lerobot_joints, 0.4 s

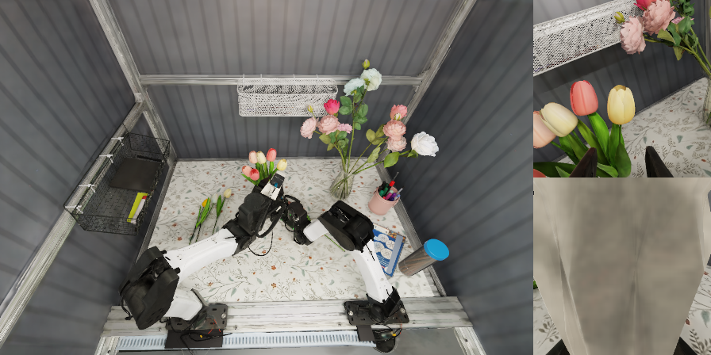R joints 39 133 59 68 -4 -1, 428 66 76, 72 69 -11, 69 -72 0, 61. L joints -45 81 48 32 -22 19, 364 34 299, 92 -39 -2, -37 -87 -32, 37. Camera -110 74 887, 64 -1 -77, -2 -100 0
{"right_j1.pos": 38.6, "right_j2.pos": 132.8, "right_j3.pos": 59.4, "right_j4.pos": 68.0, "right_j5.pos": -4.5, "right_j6.pos": -0.8, "right_grip.pos": 66, "left_j1.pos": -45.1, "left_j2.pos": 81.1, "left_j3.pos": 48.2, "left_j4.pos": 32.2, "left_j5.pos": -22.5, "left_j6.pos": 18.8, "left_grip.pos": 40}

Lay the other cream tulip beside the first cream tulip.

{"right_j1.pos": 38.5, "right_j2.pos": 132.7, "right_j3.pos": 59.4, "right_j4.pos": 68.2, "right_j5.pos": -4.4, "right_j6.pos": -0.9, "right_grip.pos": 61, "left_j1.pos": -42.2, "left_j2.pos": 89.7, "left_j3.pos": 57.1, "left_j4.pos": 31.7, "left_j5.pos": -19.4, "left_j6.pos": 18.8, "left_grip.pos": 40}
